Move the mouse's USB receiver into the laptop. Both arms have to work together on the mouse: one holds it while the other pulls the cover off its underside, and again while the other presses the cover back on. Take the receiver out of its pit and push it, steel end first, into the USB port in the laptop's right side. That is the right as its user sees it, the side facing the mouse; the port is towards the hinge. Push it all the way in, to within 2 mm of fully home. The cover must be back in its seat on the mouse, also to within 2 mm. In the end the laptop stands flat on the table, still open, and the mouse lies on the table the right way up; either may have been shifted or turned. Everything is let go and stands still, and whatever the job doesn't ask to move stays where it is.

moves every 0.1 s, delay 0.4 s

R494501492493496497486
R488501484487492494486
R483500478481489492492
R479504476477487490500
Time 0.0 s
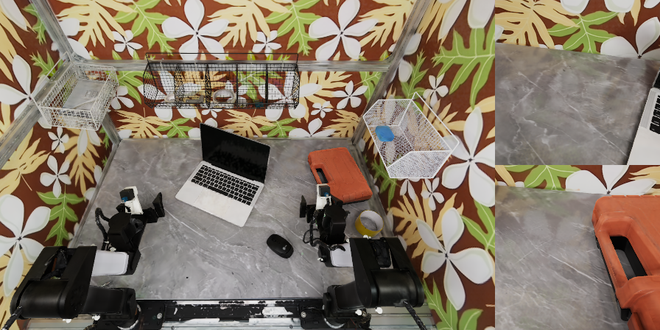C551 R562700374500530596600493502094 L411693371498518598599489504095

R478515473472486489500
R478524469469486489500
R479524468468486488500
R480519468470485488500
R481513466471485488500
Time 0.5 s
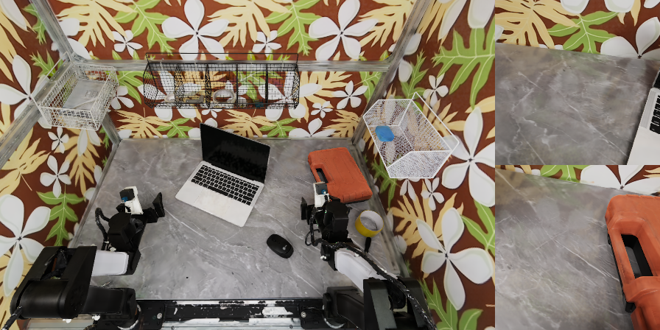C551 R557695368494542590598486514081 L411693371498518598599489504095

R483510462473486489500
R482509461473486489500
R484508461473487488500
R485507462473487488500
R487507463474487487500
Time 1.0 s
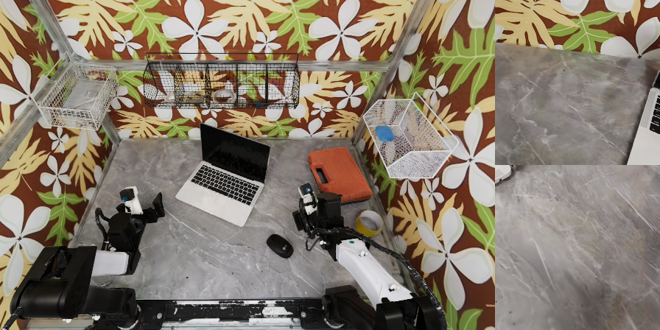C551 R549699359487571569591482536081 L411693371498518598599489504095

R489507463474487487500
R489505463474487487500
R489504463475488487500
R489502463475488488500
R495501471481491490500
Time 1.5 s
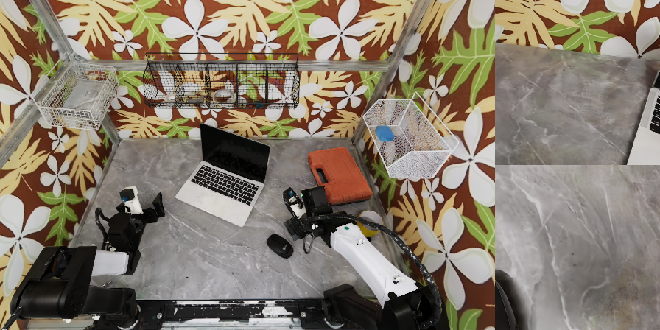C551 R540701348486589542581486557081 L411693371498518598599489504095

R498501473483492491500
R498500475484492492500
R495500476484492492500
R496499481488494494500
R499502484491495495500
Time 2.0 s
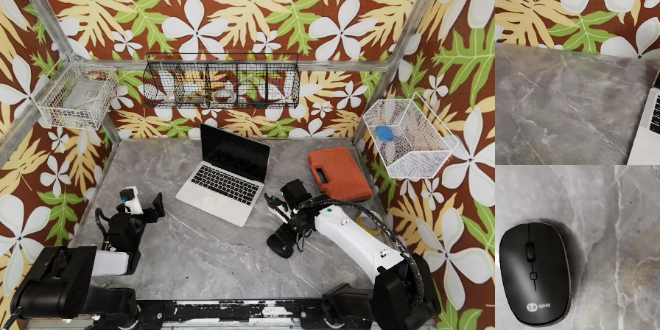C551 R535702338492598517571493570081 L411693371498518598599489504095

R502503486493497496500
R501505489493497496500
R500507489494497497500
R500508489494497497500
R500507490495497497500
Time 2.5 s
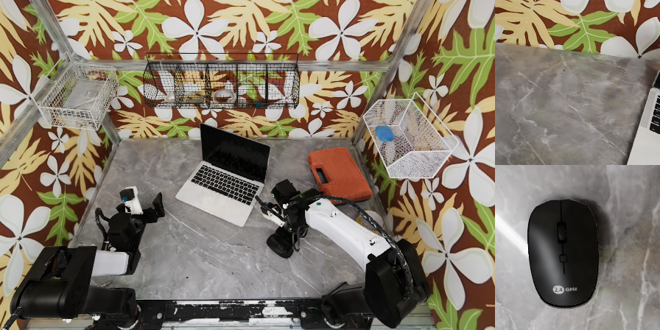C551 R533703334497600506566497575081 L411693371498518598599489504095

R501506490495497497500
R502505491495498498500
R502503491496498498500
R502503491496498498500
R502503491496498498500
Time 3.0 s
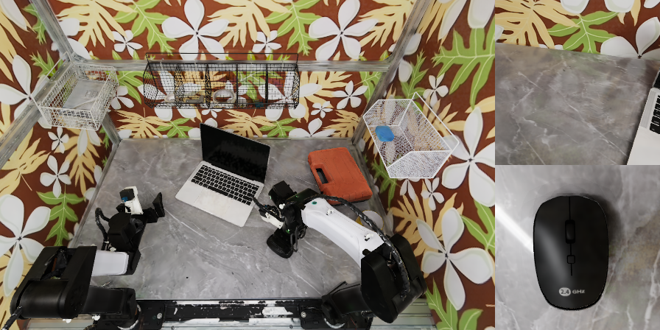C551 R532705333499600503565499576081 L411693371498518598599489504095

R503503491496498498500
R503503492496499498500
R503502492497499498500
R502501494
R501501496
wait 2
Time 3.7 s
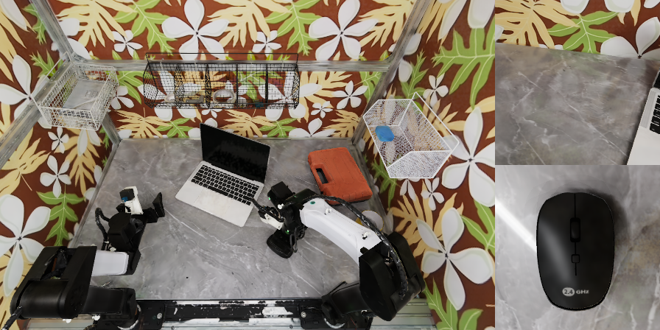C551 R532706332500600501564499577081 L411693371498518598599489504095

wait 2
R498507503504500503500
R496515506508499505500
R493520509512499508500
R488518517516498510500
R486515520512499508500
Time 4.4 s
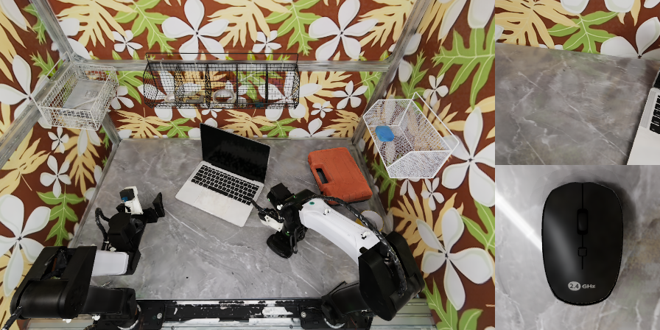C551 R532707331501600499563500578081 L411693371498518598599489504095

R486512520506499505500
R488511517502499502500
R490507513
R491503512501500501500
R491501512501500502500
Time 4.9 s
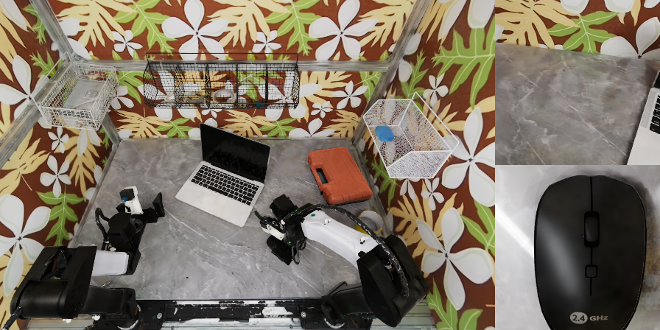C551 R533716330498600505562498578081 L411693371498518598599489504095

R492503512500500501500
R492503512500500501500
R492503512500500501500
R492501512
R492498512502500502500
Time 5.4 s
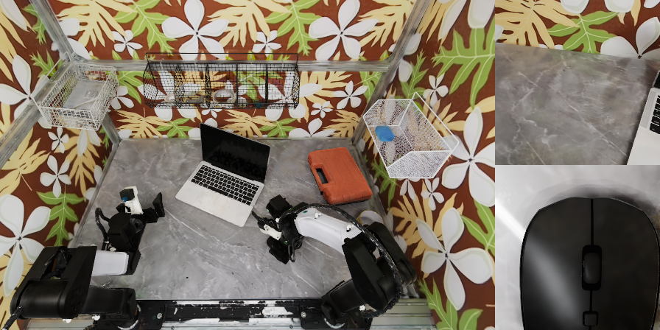C551 R532721331500600500562500579081 L411693371498518598599489504095

R492496512503500503500
R492495512504500503500
R492495511503500503500
R493495511503500503500
R493496510503500502500
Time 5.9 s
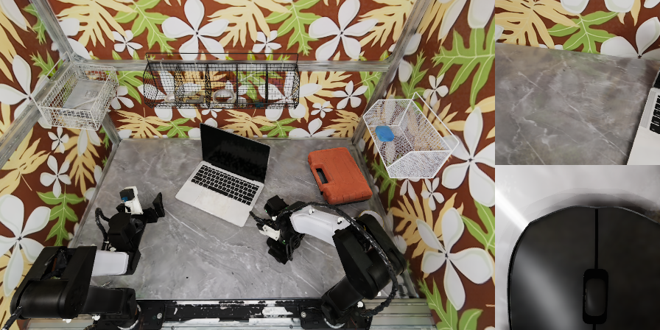C551 R532724331503600496562501579081 L411693371498518598599489504095

R496498506
R499500502
hold
R500500500500501500460
R500500500500501500460
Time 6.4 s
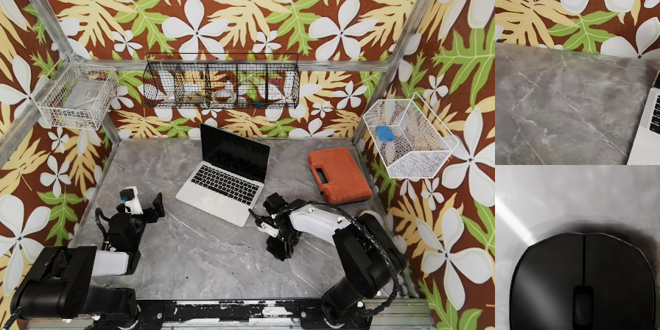C551 R530722333501600499562501579081 L411693371498518598599489504095

R500500500500501500460
R500500500500501500460
R500500500500500500460
R500500500500500500460
hold
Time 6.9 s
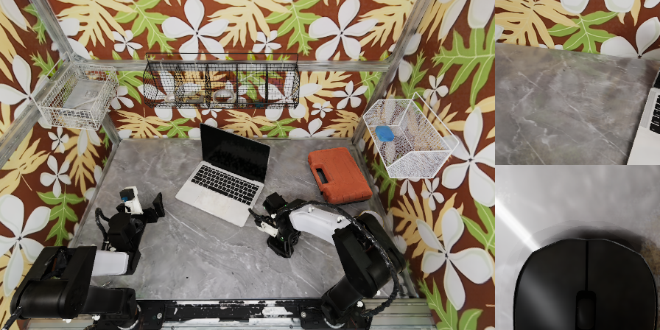C551 R530722333500600499562501579056 L411693371498518598599489504095

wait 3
R500485500 L500500500500500500469
R500471500 L500500500500500500469
R498457500502499504490 L500500500500500500484
R496450498503498508490
R498457494502498508490
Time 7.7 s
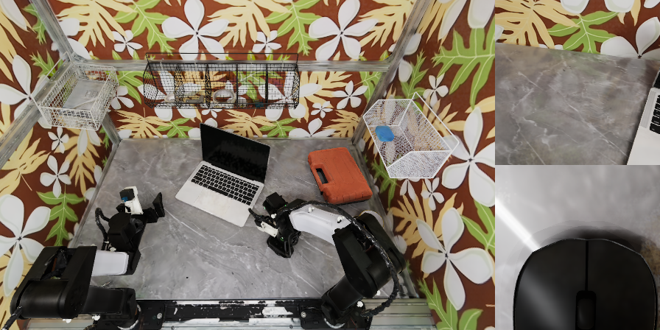C551 R530722334500600499562501579056 L411693371498518598599489504080

R494461493502495512490
R492463493503493517490
R488458495505492522490
R483454497507491525490
R480453498508490526490 L514488493502508500500
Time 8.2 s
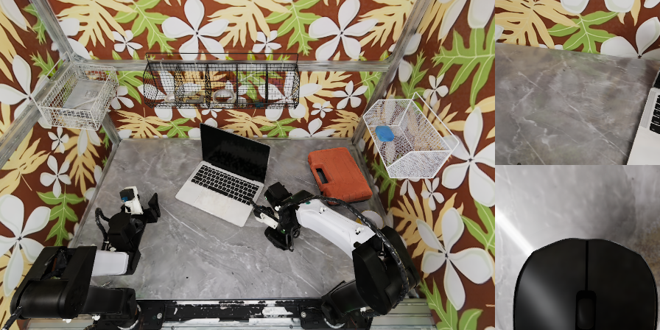C551 R527707335492600504560501580056 L411693371498518598599489504065

R478454498508490526490 L527475487504516500500
R478454498508490527490 L539464481505523500500
R477452499509489528490 L545464480504527501500
R477450499510489529490 L550474479500530502500
R476448500511489529490 L551478480499531503500
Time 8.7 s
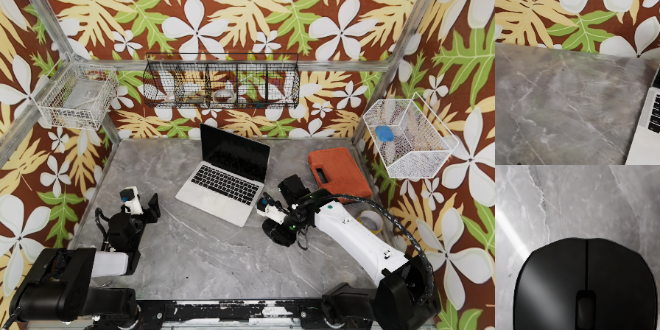C551 R522692334465593510553510584056 L413690370502516599599488500065

R475446500512489530490 L551473480500531503500
R475444501513489530490 L551469479501531503500
R475443502514489531490 L551465478503531503500
R476442502514489531490 L550464477503531502500
R476440502515489531490 L549463476504530502500
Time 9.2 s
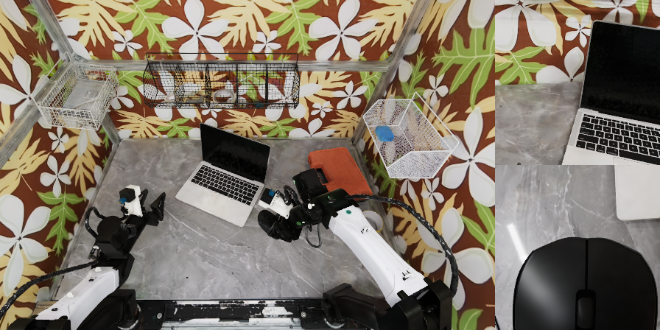C551 R516678334439578512541518589056 L429674362533506594594489467065

R477439501515490531490 L548461475505530502500
R478438500515490532490 L548458474506530502500
R480438499515490532490 L546457473507530502500
R481442498513490531490 L546457473507529502500
R482445498512490530490 L545460473507529502500
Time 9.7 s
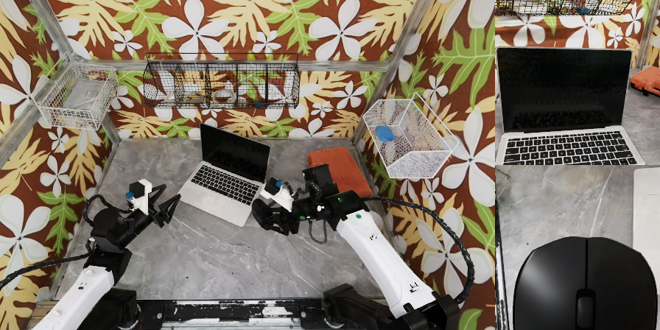C551 R509664335418556513528519594056 L445662355562502578578492438065

R482444498513490530490 L544460473506529501500
R483441496514490530490 L542459472507528501500
R483438493516490530490 L543459472507528501500
R484435492517490530490 L544459471507528501500
R490450493514493523490 L538470478505524501500
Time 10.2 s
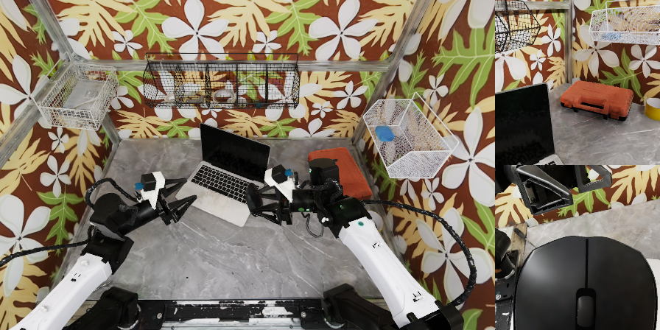C551 R502647337404524511515516598056 L463645347586497551551498414065

R496464493511495516490 L531483485503518502500
R502475491509498510490 L523493491501512502500
R503483491508499506490 L518495492500509501500
R502490493505500504490 L515492493501508501500
R502493495504500503490 L510491495502506500500
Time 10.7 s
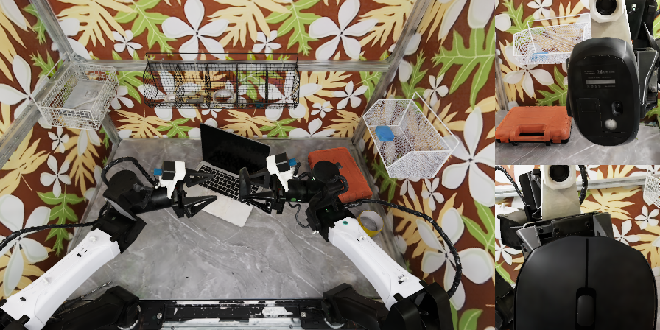C551 R495631338400492502501508600056 L481632339598496518518503402065

R502495496504501503490 L509490496502505500500
R502496496503501502490 L509492496502505500500
R501497497 L510492496502505500500
R501496498 L511493496502505500500
L509493496502504500500
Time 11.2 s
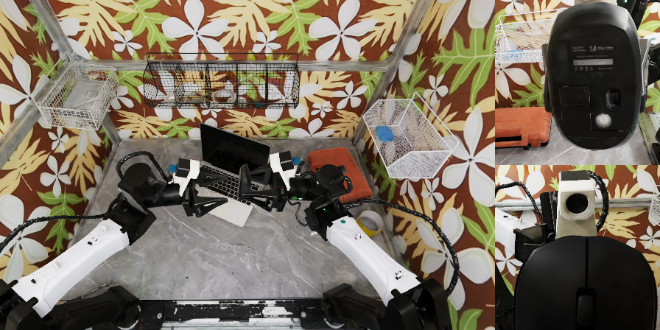C551 R495627336401488500500504600056 L486633338599498510510500400065

R500500502 L506492496502503500500
R500501503 L503491496503502499500
R500501503 L502491497503502499500
R500501502 L501491497503502499500
R500501502 L501491497503502499500
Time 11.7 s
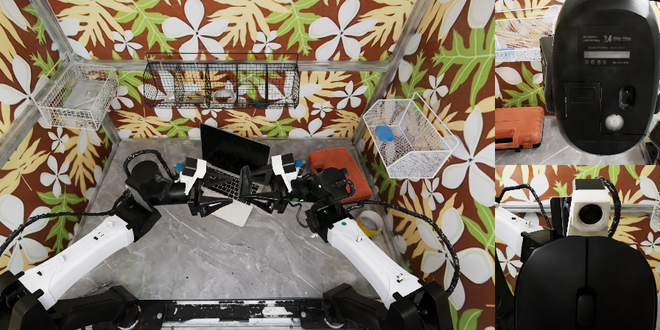C551 R495626335401487500500501600056 L490634338600499506506499400065

R500502501 L501492497
R500502501 L501496498
R500502501
hold
hold
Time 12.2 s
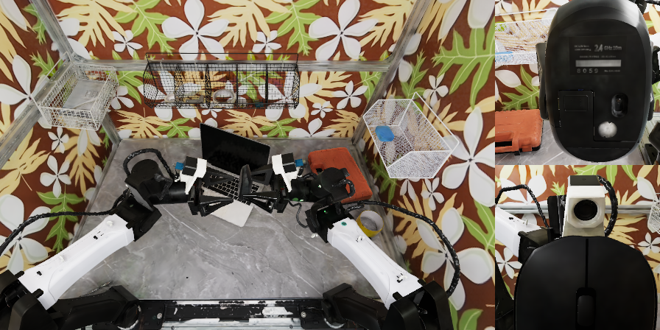C551 R496626335401487501500501600056 L490632337600498505505501400065

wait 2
L504499497500501500505
L507498494500502500505
L508498493500503500500
L505499496
L504500500
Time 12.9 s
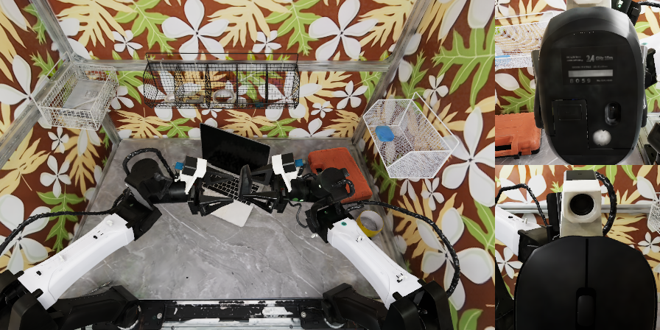C551 R495626336401487501501502600056 L490632337600498504504502400066

L504501501499500500500
L506501502499501501500
L508501502
L508500502499501501500
L505501501
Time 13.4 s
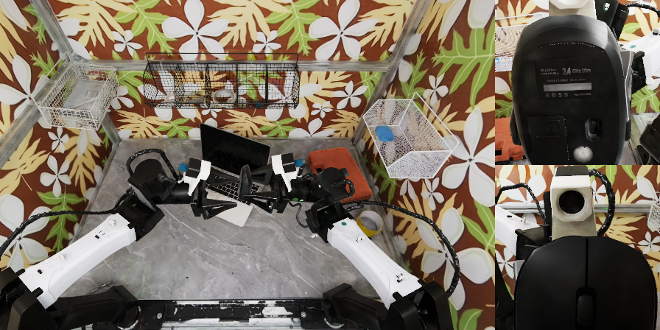C551 R495626336401487501501502600056 L493631334600498500500502400069

L502501502
L500501502
hold
hold
L500500501500499500495
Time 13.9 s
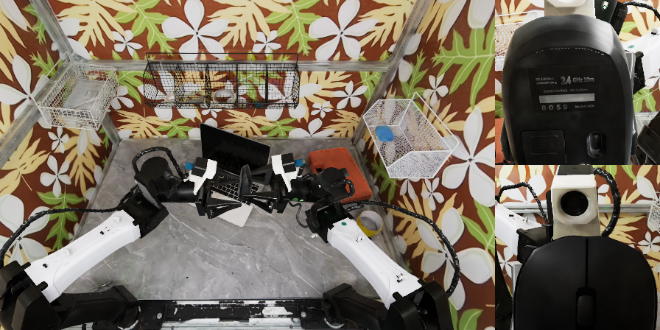C551 R495626336401487501501502600056 L495631334600499498498501400069

L500500501500499500495
L500500501500500500490
L500500500500500500490
L500500500500500499490
L500500498500501499490
L500500498500501500490
L500500498500501500495
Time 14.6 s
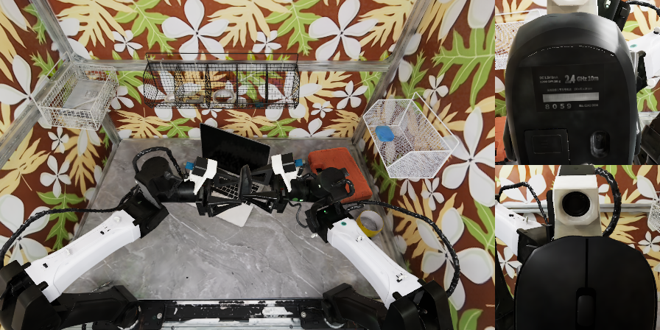C551 R495627335401487501500502600056 L495632335600499499499501400059

L500500498500501500495
L500500498500501500495
L500500498500501500505
hold
hold
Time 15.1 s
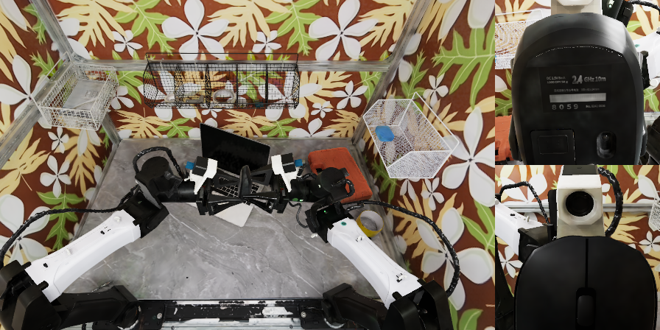C551 R495627335401487500500502600056 L495632335600499499499501400055

L500500498500501500515
L500500499500501500515
L500500499500500499510
hold
L500500503
L500501503
L498502503
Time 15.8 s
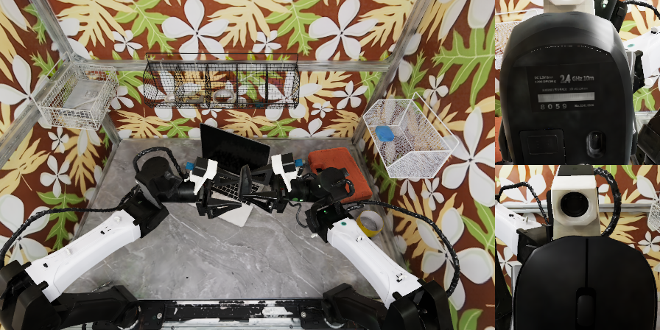C551 R495627336401487501501502600056 L495632334600499497497501400069

L497503503
L497503503
L497502502
L498502502
L498501501
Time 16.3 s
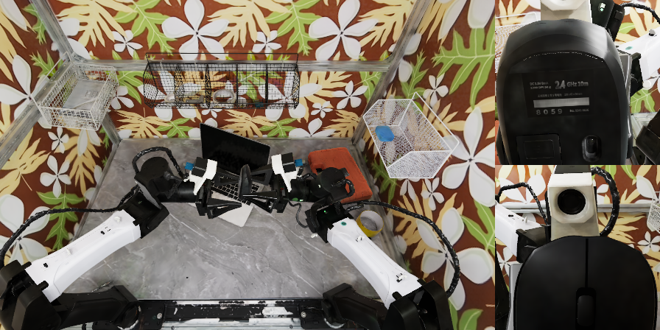C551 R495627336401487501501502600056 L495631334600498497497502400069

L498501502
L499501501
hold
hold
hold
hold
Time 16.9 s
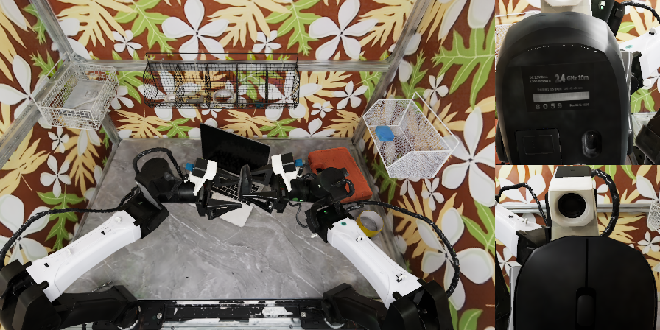C551 R495627336401487501501502600056 L495632334600499497497501400069

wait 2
L498499503500499500500
L497500504500498501500
L497500504
L499501502
L500501502
L500501502
L500501502
L501500502
L501499502
L500498501
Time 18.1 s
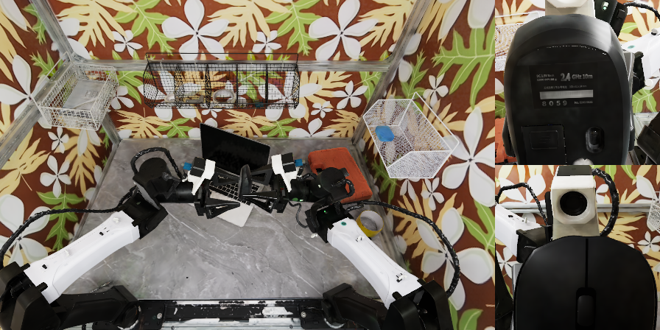C551 R495627336401487501501502600056 L494631334600499498498501400069

L500498501
L500497501
L501497501
L501498500
hold
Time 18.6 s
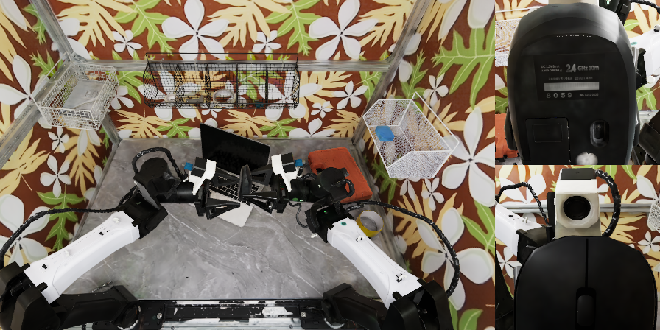C551 R495627336401487501500502600056 L494632335600500499499500400069

hold
hold
L501501500500500500495
L501501500500500500495
L501501500500500500490
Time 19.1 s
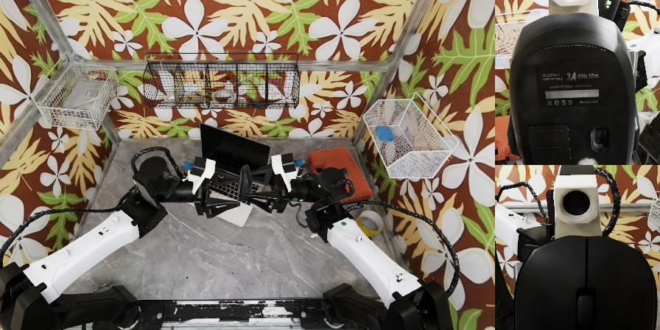C551 R495627336401487501500502600056 L494631335600499499499501400069

L500501500500500500490
L501501500500501500490
L501501500500501500490
L500501499500501500490
L500500499500501500490
L500500499500501500490
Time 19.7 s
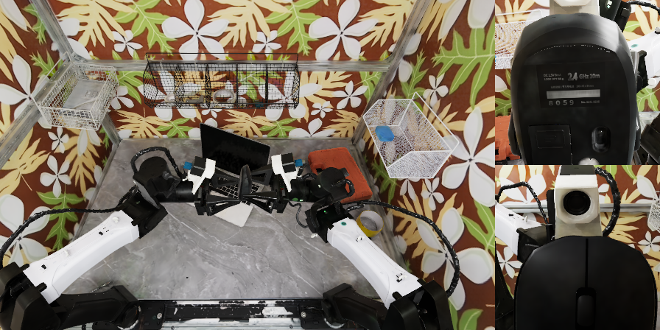C551 R495627336401487501500502600056 L494631335600499499499501400055

L500500499500501500490
L501500499500500500490
L501500500500500500490
L500500500500500500490
L501500499500500500495
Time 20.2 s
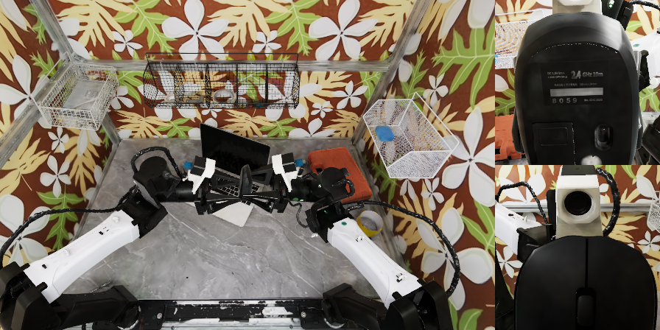C551 R496627336401487501501502600056 L494632336600499500500501400048

L501500499500500500495
L501500499500500500495
L501500499500500500505
hold
hold
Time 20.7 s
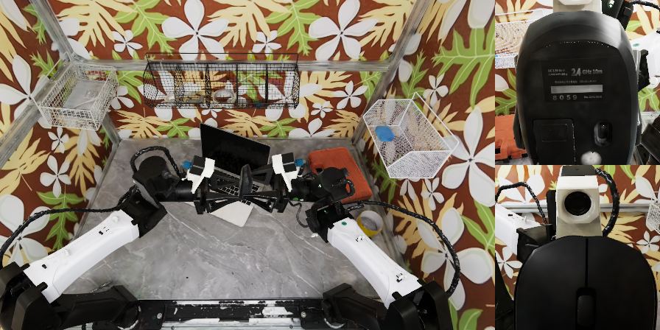C551 R496627336401487501501502600056 L494632336600499500500501400045

L501500499500500499525
L501500499500500499525
L500500500500500500515
R501500502 L498501503
R501500502 L497501503
R501500502 L498501502
R501500502 L498501501
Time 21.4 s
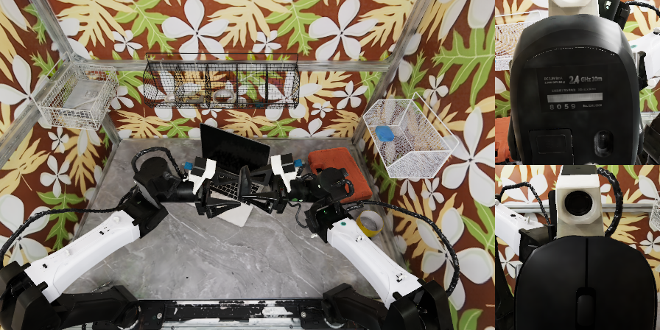C551 R495627335401487500500502600056 L495631335600499498498501400069

R501500502 L499501501
R501500502 L499501501
hold
L499501501
hold
L500501500
L502500500499501500500
L502500500
L502500500
L502500500
L502499500
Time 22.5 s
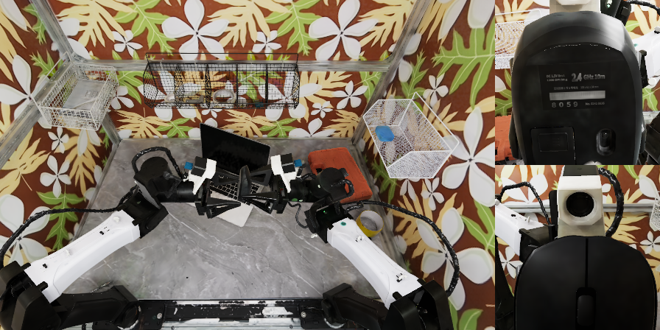C551 R495627335401487500500502600056 L495632335600500499499500400069

L502499499
L502499499
L501498499
L501497498
L501497499
L500497499
L500497500
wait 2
